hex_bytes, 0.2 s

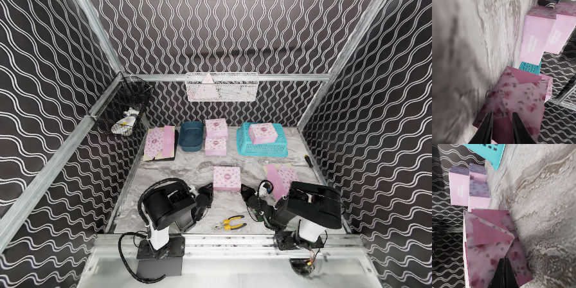R 145 758 319, -31 35 88, 32 91 -25, 0. L -26 763 321, 35 35 87, 0 -93 38, 24. Camera 799, 0 78 63, 100 0 0

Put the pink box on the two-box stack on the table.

80A87481A76B7BD84FFFF8397808158A48017B5BDF
